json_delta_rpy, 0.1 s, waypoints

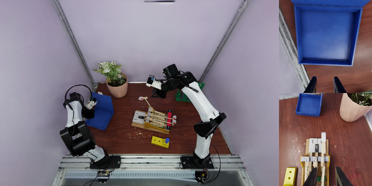R 342 -14 319, 18 64 -74, 98 -21 4, 28. L 276 437 142, 19 -6 -98, -30 -96 0, 24. Camera -123 67 884, 64 1 -77, 0 -100 -1

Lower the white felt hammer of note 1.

{"right": {"position": {"x": 9.1, "y": 54.0, "z": -30.7}, "rotation": {"roll": 2.5, "pitch": 2.5, "yaw": -0.3}, "grip": 0.33}, "left": {"position": {"x": -0.5, "y": -0.1, "z": -0.1}, "rotation": {"roll": 0.0, "pitch": 0.0, "yaw": -0.3}}}
